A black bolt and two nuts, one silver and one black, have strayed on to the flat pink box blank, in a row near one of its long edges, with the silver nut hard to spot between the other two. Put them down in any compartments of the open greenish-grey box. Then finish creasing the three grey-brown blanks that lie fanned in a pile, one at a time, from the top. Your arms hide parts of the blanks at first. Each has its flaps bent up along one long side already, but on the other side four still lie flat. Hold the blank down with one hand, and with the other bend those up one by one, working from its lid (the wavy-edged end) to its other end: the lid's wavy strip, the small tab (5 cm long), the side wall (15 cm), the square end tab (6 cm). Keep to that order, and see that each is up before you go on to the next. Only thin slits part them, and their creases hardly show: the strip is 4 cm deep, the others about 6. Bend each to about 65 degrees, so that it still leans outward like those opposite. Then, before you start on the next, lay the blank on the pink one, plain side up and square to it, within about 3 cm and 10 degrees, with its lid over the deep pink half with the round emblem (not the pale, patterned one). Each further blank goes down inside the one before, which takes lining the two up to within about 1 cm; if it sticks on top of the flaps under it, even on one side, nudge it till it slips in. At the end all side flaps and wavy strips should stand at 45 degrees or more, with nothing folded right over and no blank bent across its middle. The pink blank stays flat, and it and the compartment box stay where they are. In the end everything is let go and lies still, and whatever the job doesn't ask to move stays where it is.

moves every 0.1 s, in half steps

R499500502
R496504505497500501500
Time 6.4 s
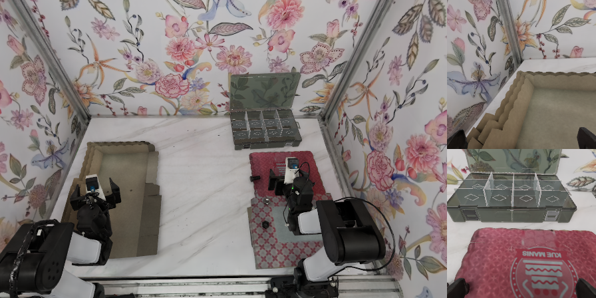C552 R563699382494532595600497508095 L399689358458508590589520540095

R492508509492500503500
R487512514488500503500
R477512523482498505500
R473510527480500506500
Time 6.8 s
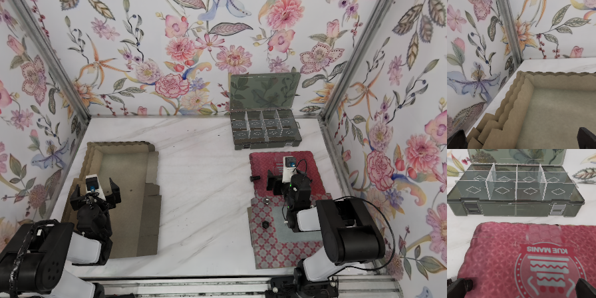C552 R560701383492538592600498509095 L399689358458508590589520540095

R471516527475502507500
R469522521471502507500
R469526517465504506500
R467526512463504506500
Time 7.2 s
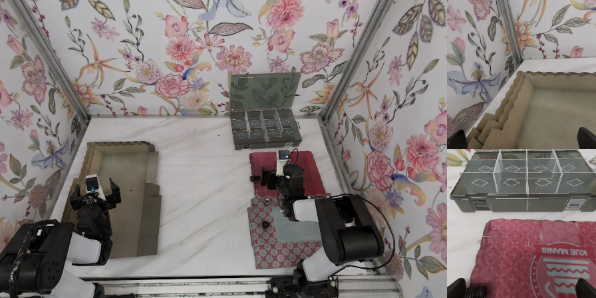C552 R556703386490547588599501511095 L399689358458508590589520540095

R465524506459506504500
R466524498458506501500
R467520490457506499500
R470518483457508499500
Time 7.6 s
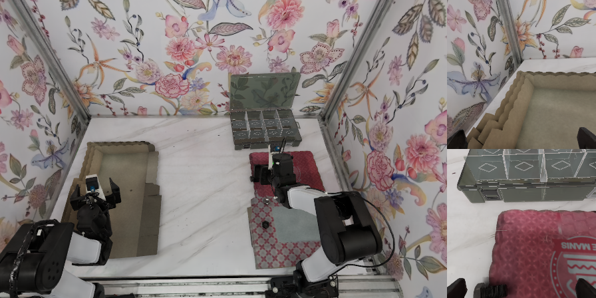C552 R548704388489563577599505511095 L399689358458508590589520540095

R474512475456508496500
R476508470457508494500
R480504465459508493500
R484500462463510490500
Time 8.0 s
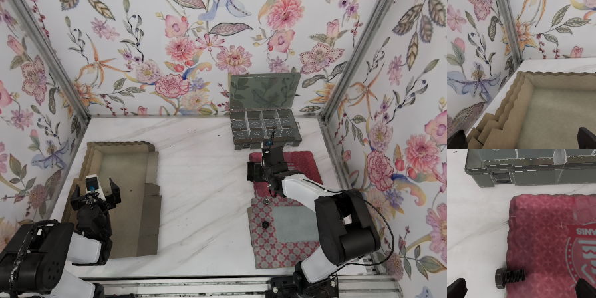C552 R543703385490575565599505509095 L399689358458508590589520540095

R489498460465510489500
R493496462467510490500
R498492464472508490500
R501492468476508490500
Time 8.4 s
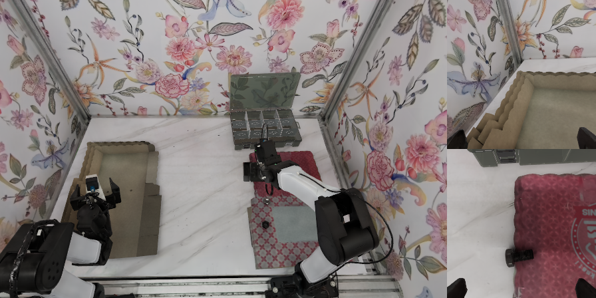C552 R540702381494584554600502507095 L399689358458508590589520540095

R501492472482506492500
R502494481488506493500
R505494489492506494500
R503492497495506496500
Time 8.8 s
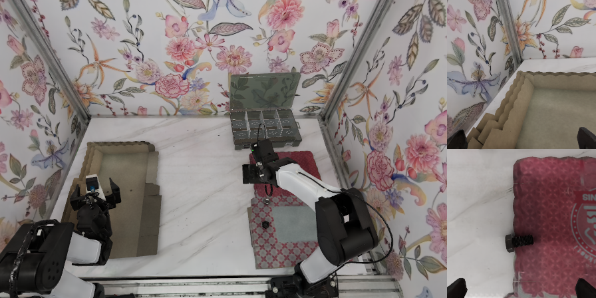C552 R540702377497588548600500506095 L399689358458508590589520540095

R503490503
R502490505
R499490506
R499492506
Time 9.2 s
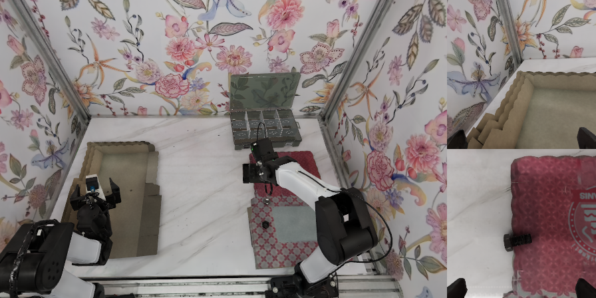C552 R540701377498588548600499505095 L399689358458508590589520540095

R500494504
hold
hold
hold
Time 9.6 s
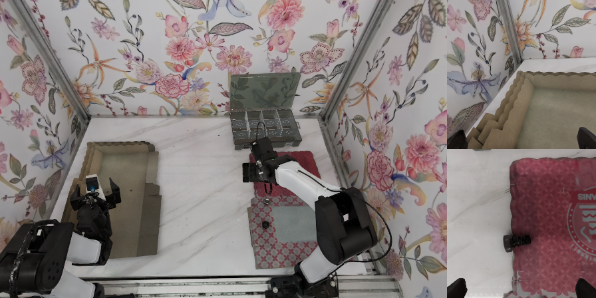C552 R540701378499588548600499504095 L399689358458508590589520540095

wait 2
R498528510502486501495
R495558517502474501495
R494568519502468501490
R493582521499468502490
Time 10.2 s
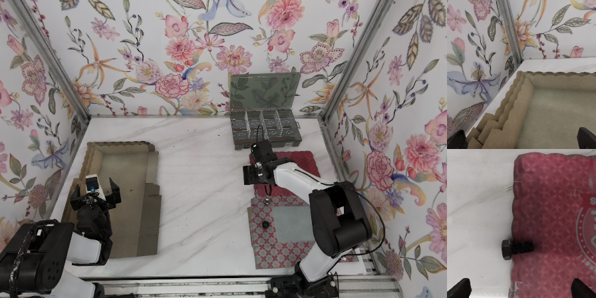C552 R540708379497589546599498512085 L399689358458508590589520540095

R486578531503472503490
R481576538505474504490
R485560529505480504490
R489540521507486505490
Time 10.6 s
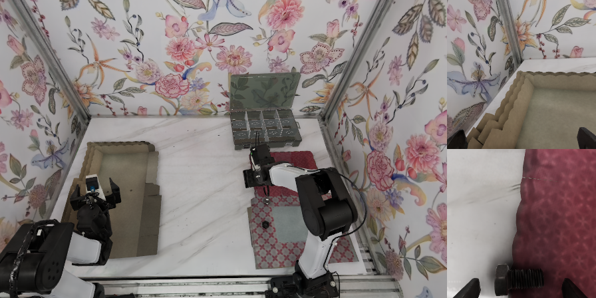C552 R539719384493589545598497520070 L399689358458508590589520540095

R493518512507490505490
R493510506504492506493
R499510497502494505490
R501512494500494504490
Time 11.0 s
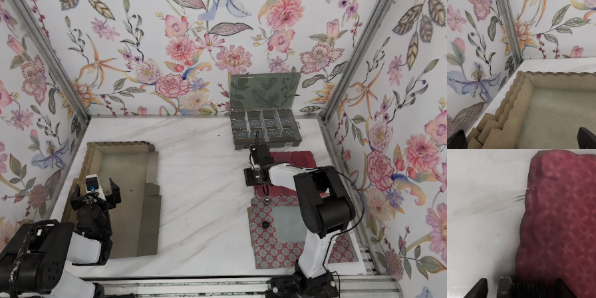C552 R538720386491588547598498522056 L399689358458508590589520540095

R501512494499494502490
R501512492499494502490
R501510492497496501490
R501508494499498502490
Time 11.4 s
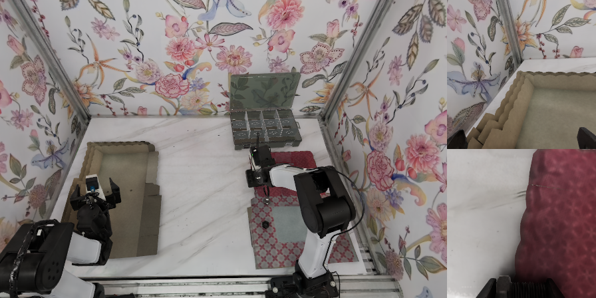C552 R538721385490588547597499524041 L399689358458508590589520540095

R499504497499498502490
R498502499500498500490
R499502497498500499495
R501502498498500499495
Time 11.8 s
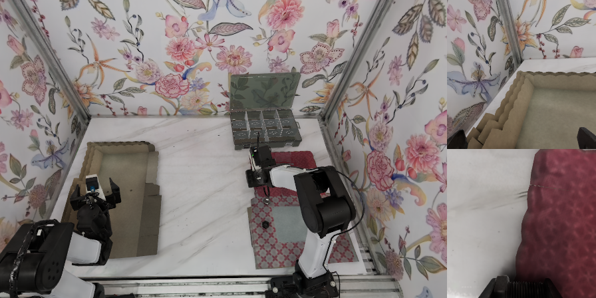C552 R538721385489587547597499524040 L399689358458508590589520540095

R504458486498500499495
R507412475498500499505
R510370463
R506334466
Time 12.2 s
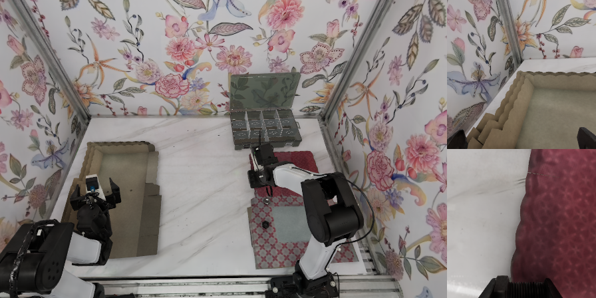C552 R540713381490589544597499525040 L399689358458508590589520540095

R501366483507502503500
R501420487
R504474486
R503490488
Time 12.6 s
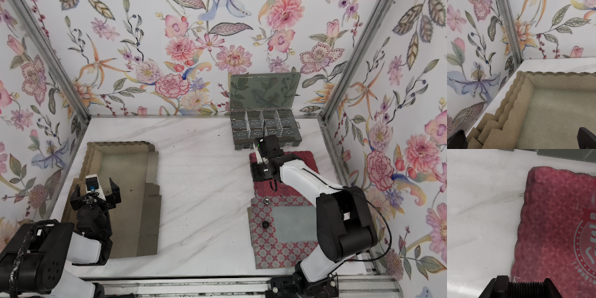C552 R540701379489588546597499525040 L399689358458508590589520540095

R499484497
R498480504
R496478509506502502500
R495478511507500503500
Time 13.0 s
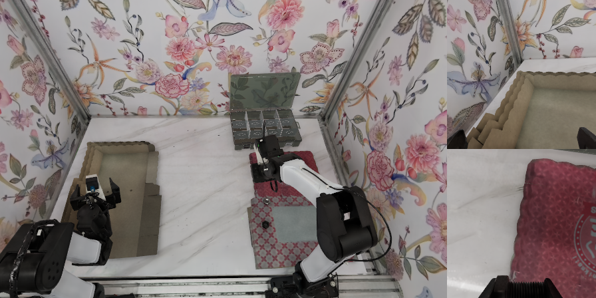C552 R540701379490589544597500524040 L399689358458508590589520540095

R496482509506500501500
R498486506
R498490504
R499494502
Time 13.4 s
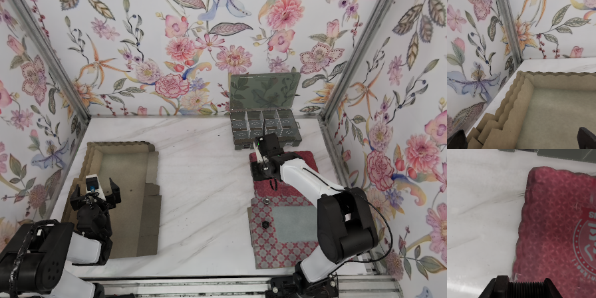C552 R540699379489588546597500524040 L399689358458508590589520540095

hold
hold
hold
hold
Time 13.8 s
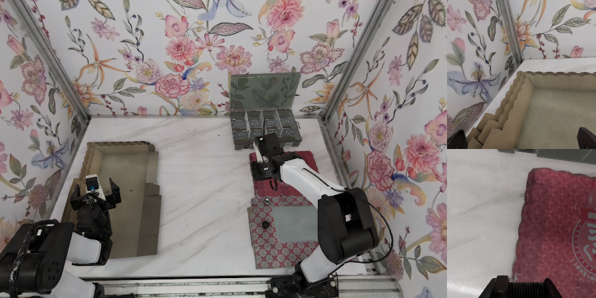C552 R540699379489588546597499524040 L399689358458508590589520540095

R500500504
R499496513
R494490528499502502500
R492488544
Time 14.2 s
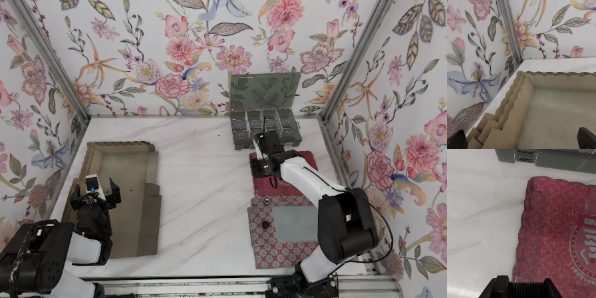C552 R539695382488586549597500524040 L399689358458508590589520540095

R490494559493504501500
R490506563489504500500
R492510569485504500500
R496510575485506500500
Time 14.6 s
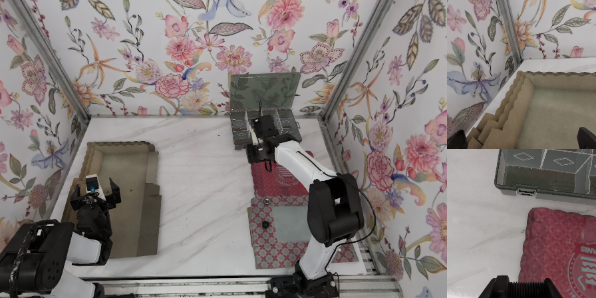C552 R535691395489586550597500522040 L399689358458508590589520540095

R498512580484508502500
R501520579484508502500
R502530575482506501500
R504538571480506502500
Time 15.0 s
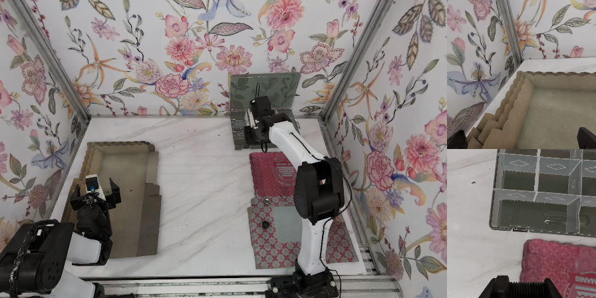C552 R534687411490586550598501519040 L399689358458508590589520540095

R504546567480506502500
R507550560480506502500
R509558550480506502500
R512562542479506504500
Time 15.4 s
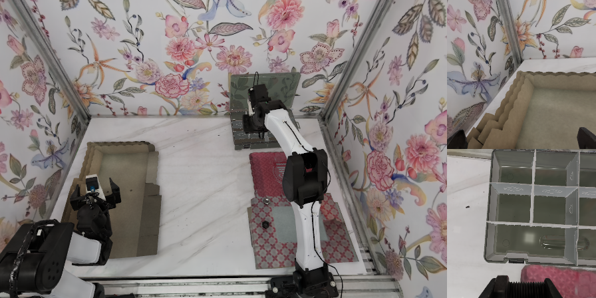C552 R533688424491587549599502515040 L399689358458508590589520540095

R514566534479506504500
R515568526480506502500
R516568518480504502500
R513566510481502503500
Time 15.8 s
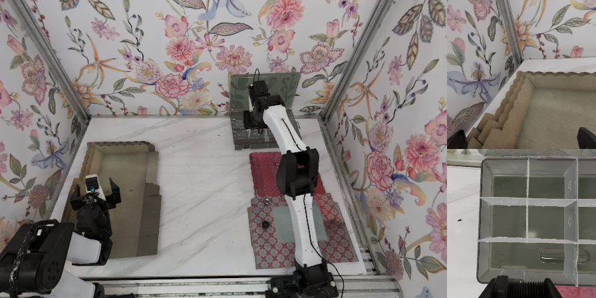C552 R534692431491588547599503512040 L399689358458508590589520540095

R513562506483502504500
R512556498484502502500
R510550498486502503500
R506546496487500501500
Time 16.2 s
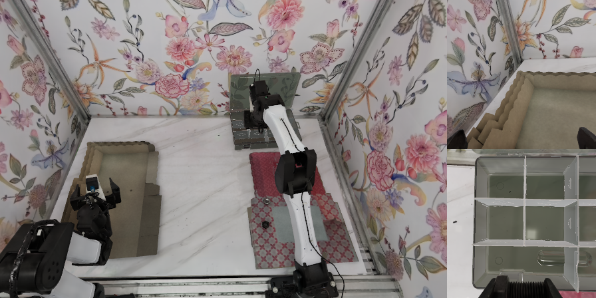C552 R535693432491589545599504512040 L399689358458508590589520540095

R507546494488500502500
R507546494488500502500
R507548494488500502500
R506542496488500502500
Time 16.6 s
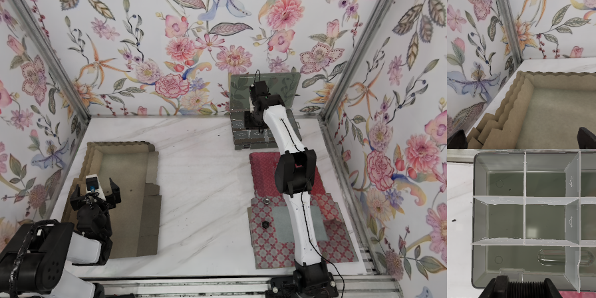C552 R535695432491590543599504511040 L399689358458508590589520540095

R506536496491500500500
R503526497494500499500
hold
R498492499
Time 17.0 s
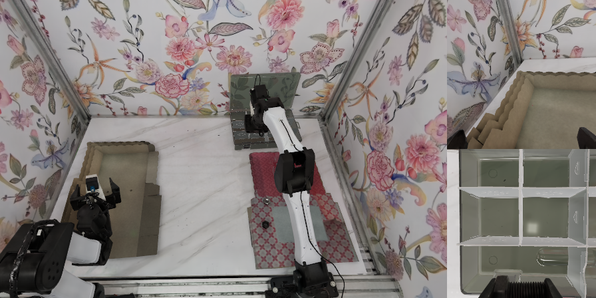C552 R536700431491591540599505511040 L399689358458508590589520540095

R498492499
R498492499
R498492499
R498492499
R498492499
R498492499
R498492499
R500494500
R498522510506500501500
R498548521512500503500
R495548526514500504500
R494540534518500503500
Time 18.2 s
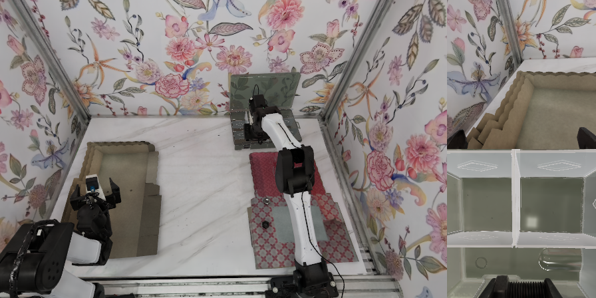C552 R537712429492593536599504511040 L399689358458508590589520540095

R489528541524500506500
R492534534520500504500
R493516525516500503500
R496494520512498503500
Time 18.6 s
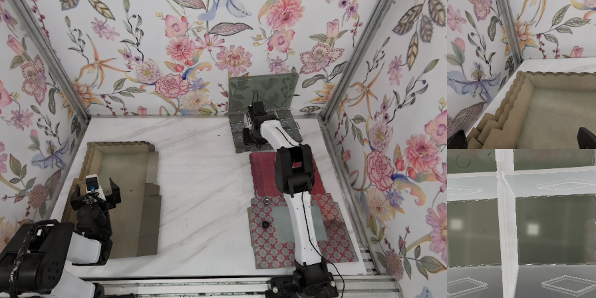C552 R536719432491591541599505511040 L399689358458508590589520540095

R497482518510500502514
R497484516510500502508
R496484514508500501500
R498486510506500501500
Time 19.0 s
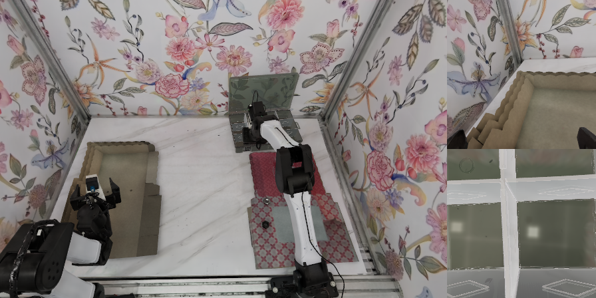C552 R536719433490590542599505511048 L399689358458508590589520540095

R498486510
R498486510
R499486508
R499444508
R499402506
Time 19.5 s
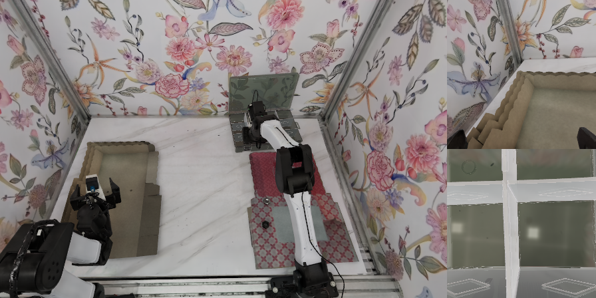C552 R536717433490590543599505511048 L399689358458508590589520540095

R499364506
R500350500
R502410486494500499500
R507500468480500496500
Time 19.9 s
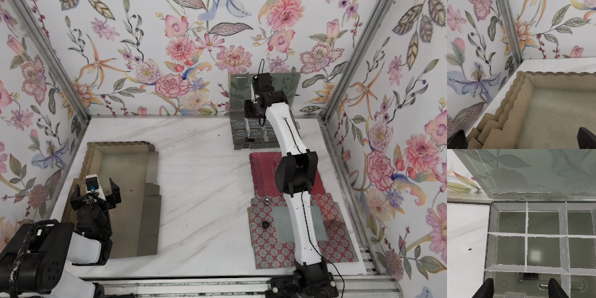C552 R534682440486579560599508512048 L399689358458508590589520540095

R511596455462500492500
R509620458458500491500
R506602470468500493500
R505582478475500493500
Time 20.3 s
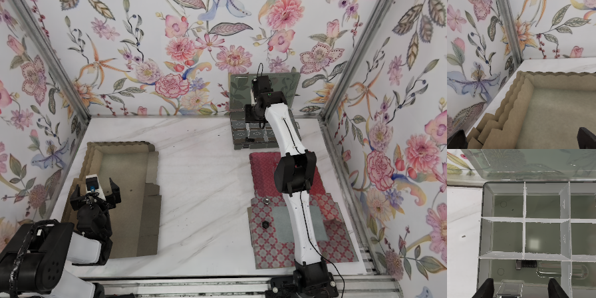C552 R535689436489586550599506512048 L399689358458508590589520540095

R503560484482500497500
R502536490490500498500
R502512496
hold
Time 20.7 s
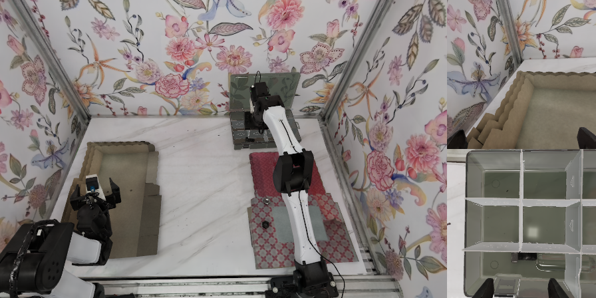C552 R536698433491590542599505511048 L399689358458508590589520540095

R498484506
R497478507506500501500
R497478507506500501500
R499480506506500501500
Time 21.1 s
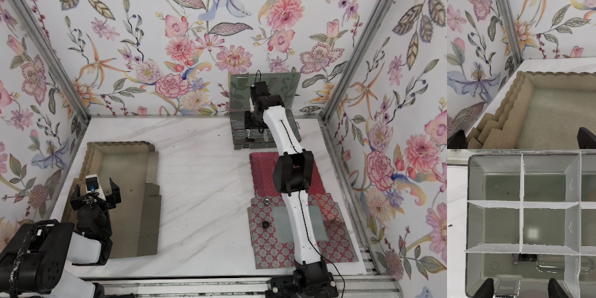C552 R535696434490589544599505511048 L399689358458508590589520540095

R501490503
hold
R500496500
R500496500
R501496498
R501494498
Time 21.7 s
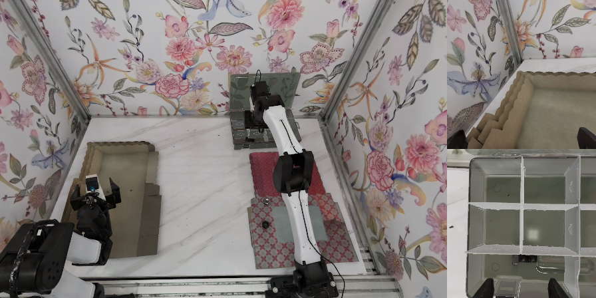C552 R535696435490589545599505511048 L399689358458508590589520540095

R500490496
R501480492
R503474484502498501500
R503464477
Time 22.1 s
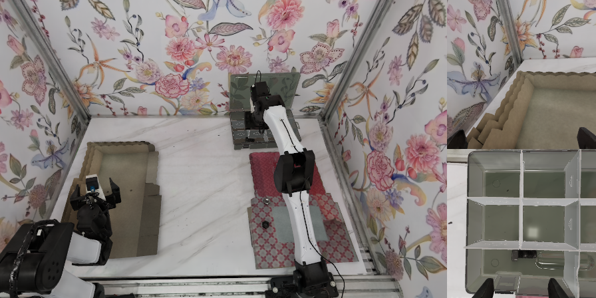C552 R536696432490590543599505511048 L399689358458508590589520540095

R503456473504496500500
R503448473506494501500
R506450466506494501500
R508454457505492498500
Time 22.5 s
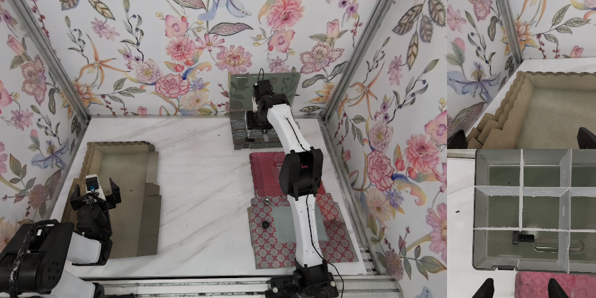C552 R537689426490590543599505512048 L399689358458508590589520540095

R508458447505492498500
R508460440505492498500
R512462433507492499500
R511466429507490499500
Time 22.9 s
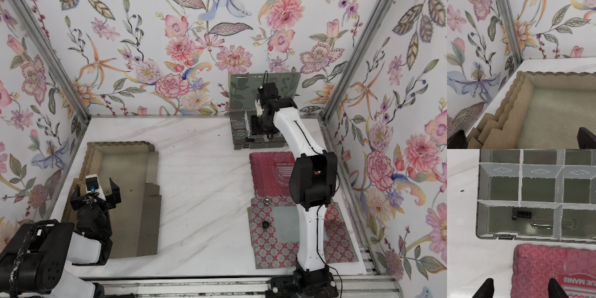C552 R540684415490590543599504515048 L399689358458508590589520540095

R512472422507490499500
R512480418507490499500
R512492412507490499500
R513502405507490499500
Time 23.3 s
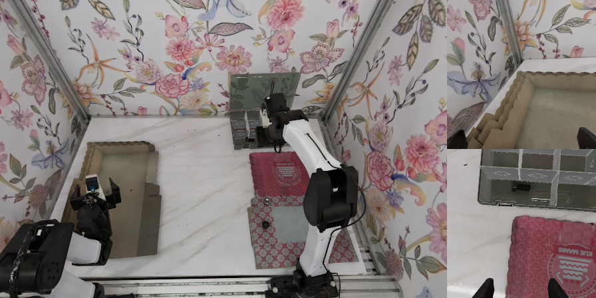C552 R543681399489589544598503518048 L399689358458508590589520540095

R513510405507488499500
R513516405507488499500
R512522407507488499500
R511530409505488498500
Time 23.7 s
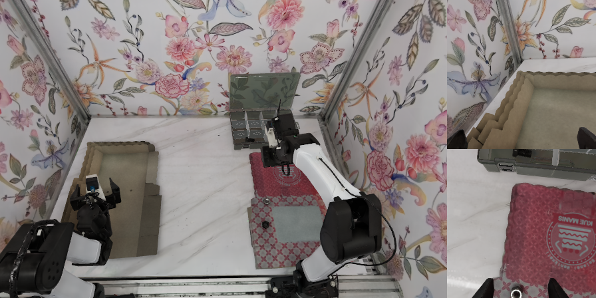C552 R547684380489589545598502521048 L399689358458508590589520540095

R510538413504488500500
R510544417504490500500
R508548421504490500500
R507548429504490500500
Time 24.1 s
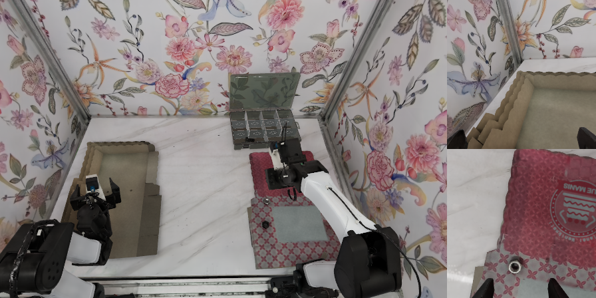C552 R551691365488588545597501524048 L399689358458508590589520540095

R506546437504490500500
R504544445503490499500
R503540453503492499500
R501536463503492499500
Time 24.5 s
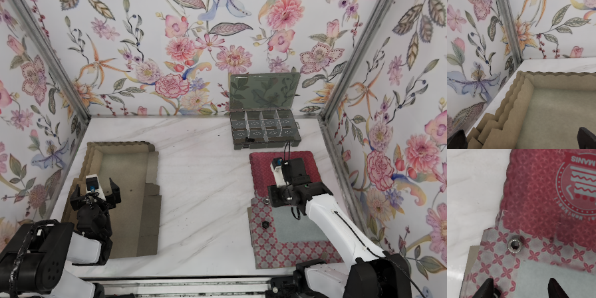C552 R552697354487588546596500527048 L399689358458508590589520540095

R499530473500494500500
R497520486
R496512494
R494510498
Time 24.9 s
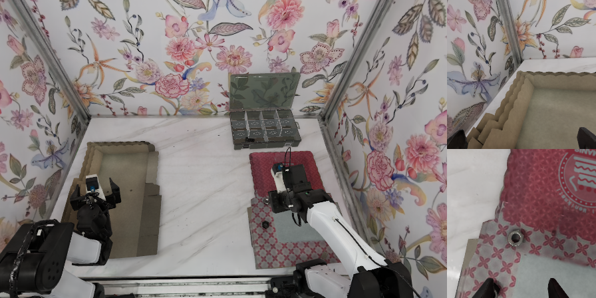C552 R553699352487587547596500527048 L399689358458508590589520540095

R494510498
R494510498
R495510496
R495510496
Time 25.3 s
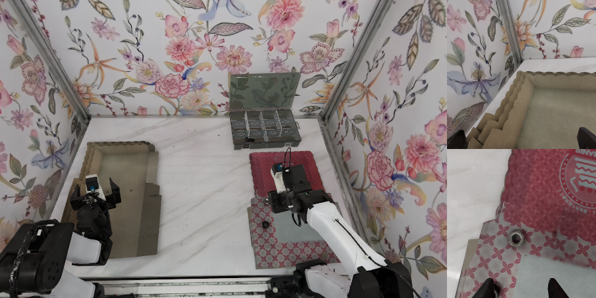C552 R553699352487587547596500528048 L399689358458508590589520540095

R497508497
R498506499
R500504500
R500504500
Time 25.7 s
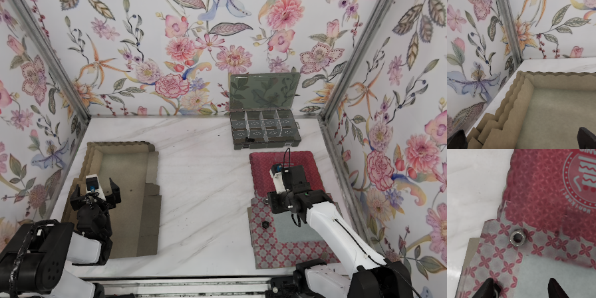C552 R552700352486588546596500529048 L399689358458508590589520540095

hold
hold
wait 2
R494524508500512500500
R489548515500526500500
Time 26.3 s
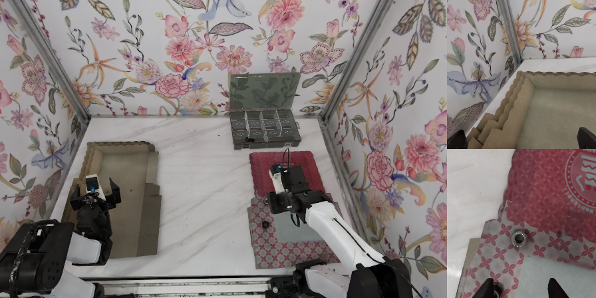C552 R551702352486588545596500529048 L399689358458508590589520540095

R486566522500538500500
R490564533504548500500
R496558550511544500500
R500556561514538502500
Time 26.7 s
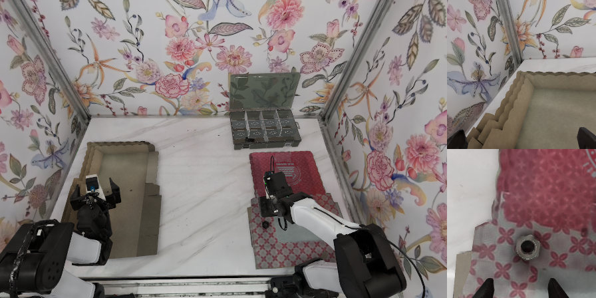C552 R548716353494591542599499515048 L399689358458508590589520540095

R504540556514530502500
R503524547514520502500
R504510541514514502500
R505504528513510501500
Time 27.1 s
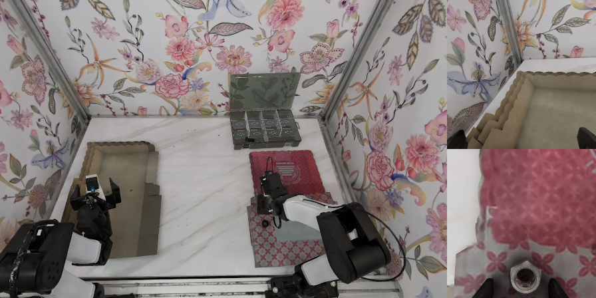C552 R547722359496589546600500508048 L399689358458508590589520540095

R507502518509508500500
R509502510505508498495
R511502505502508496495
R512502503499508497490
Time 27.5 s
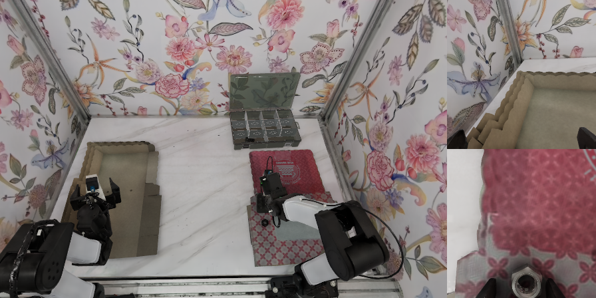C552 R547722360496587548600500507042 L399689358458508590589520540095

R510502502499508497490
R508502501499506497490
R504502500499504497490
R504502500499502497490
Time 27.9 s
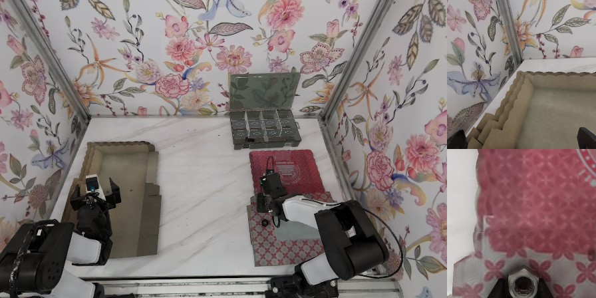C552 R548722361498587549600500505026 L399689358458508590589520540095

R505502498499502497490
R505502498498500499490
R503502497498500499490
R503502497498500499495
